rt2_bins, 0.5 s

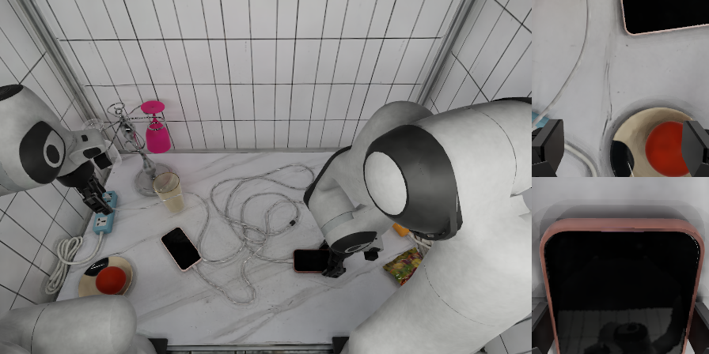R 271 -225 14, 1 30 -95, -100 2 -1, 72. L 324 360 275, 4 -7 -100, -85 -52 0, 65. Camera -111 -49 892, 63 0 -78, -1 -100 -1

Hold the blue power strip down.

0 128 128 128 128 128 128 159 132 154 108 117 124 194 60
